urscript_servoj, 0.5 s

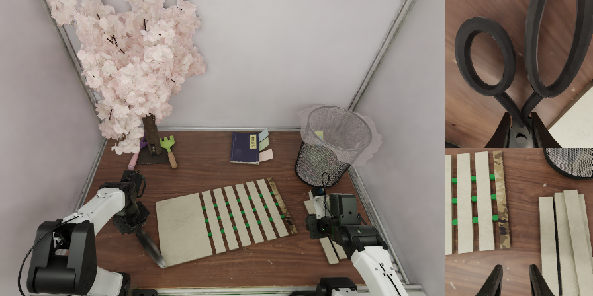R joints 2 44 35 -47 -4 -6, 217 -285 122, 55 9 -83, 16 -99 0, 28. L joints -2 81 46 -53 -3 -46, 222 307 43, 3 5 -100, 70 -72 -2, 23. Camera -148 24 888, 66 -1 -75, 0 -100 2
servoj([0.0276, 0.7752, 0.6138, -0.8131, -0.0671, -0.1050]) # right
rq_move(176) # right
servoj([-0.0386, 1.4170, 0.7994, -0.9230, -0.0466, -0.7959]) # left
rq_move(191) # left

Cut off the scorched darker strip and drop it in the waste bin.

servoj([0.1187, 0.7474, 0.4264, -0.5250, -0.0602, -0.0672]) # right
servoj([-0.2161, 1.4639, 1.0104, -0.9045, -0.0114, -0.8775]) # left
rq_move(255) # left
